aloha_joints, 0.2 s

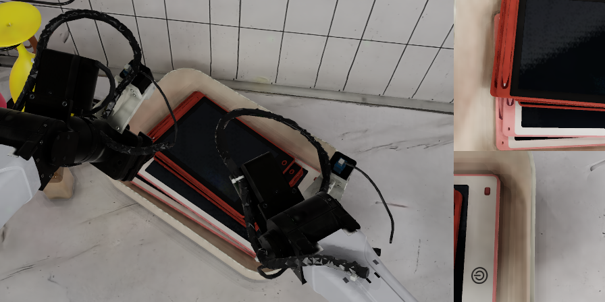R joints 36 131 111 -55 30 60, 452 -74 75, 47 -27 -84, -47 -88 2, 3. L joints -7 118 102 -40 11 16, 521 207 140, 51 -27 -82, -47 -89 0, 61. Camera 160 24 766, 50 6 -86, 13 -99 1
[-0.129, 2.064, 1.788, -0.705, 0.184, 0.279, 0.66, 0.631, 2.278, 1.938, -0.965, 0.529, 1.054, 0.04]

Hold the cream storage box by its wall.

[-0.124, 2.107, 1.827, -0.720, 0.193, 0.292, 0.64, 0.631, 2.218, 1.821, -0.930, 0.501, 1.049, 0.00]
